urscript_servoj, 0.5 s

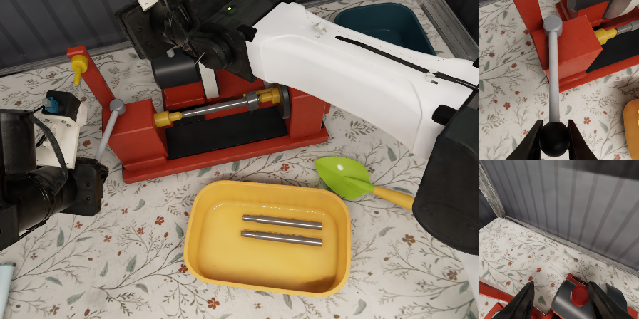R joints 35 126 117 -16 5 3, 538 55 250, 79 45 -42, 49 -87 -2, 58. L joints -19 80 56 -27 0 2, 356 180 148, 59 -21 -78, -36 -93 -3, 28. Camera 61 -12 625, 48 -4 -88, -22 -97 -8
servoj([0.6052, 2.1977, 2.0348, -0.2720, 0.0944, 0.0513]) # right
rq_move(96) # right
servoj([-0.3334, 1.3985, 0.9853, -0.4751, -0.0030, 0.0376]) # left
rq_move(179) # left

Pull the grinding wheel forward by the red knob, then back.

servoj([0.5790, 2.2866, 2.0712, -0.3298, 0.1057, 0.0559]) # right
rq_move(106) # right
servoj([-0.3322, 1.3860, 0.9643, -0.4561, -0.0094, -0.0230]) # left
rq_move(196) # left
